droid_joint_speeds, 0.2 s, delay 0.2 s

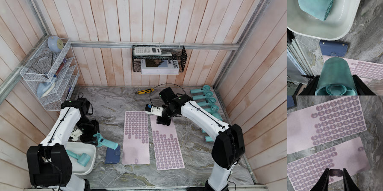R joints 30 106 92 -58 -12 -43, 348 -68 151, 15 33 -93, 96 -29 6, 28. L joints 2 91 76 -84 17 -91, 240 263 151, -15 -29 -94, 98 5 -17, 54. Camera -93 48 896, 64 -3 -76, -2 -100 3

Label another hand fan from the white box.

[0.11, -0.22, -0.08, 0.05, 0.01, 0.29, 0.74, -0.22, 0.31, 0.21, 0.03, 0.35, -0.10, 0.87]
